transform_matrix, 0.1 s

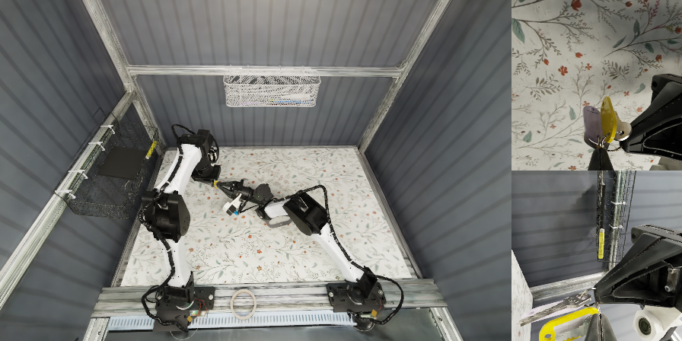R 390 200 149, 16 93 32, -4 -32 95, 1. L 389 232 168, 6 -9 -99, -18 -98 8, 2. Camera -119 67 876, 63 -2 -78, -3 -100 1
right matrix: -0.986 -0.037 0.161 0.390 0.164 -0.321 0.933 0.200 0.017 0.946 0.323 0.149; gripper: 0.001
left matrix: 0.981 -0.183 0.060 0.389 -0.177 -0.980 -0.095 0.232 0.076 0.083 -0.994 0.168; gripper: 0.002

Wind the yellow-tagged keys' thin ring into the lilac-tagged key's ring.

right matrix: -0.987 -0.040 0.155 0.388 0.160 -0.330 0.930 0.201 0.014 0.943 0.332 0.149; gripper: 0.000
left matrix: 0.980 -0.192 0.048 0.388 -0.186 -0.977 -0.104 0.229 0.067 0.093 -0.993 0.168; gripper: 0.000
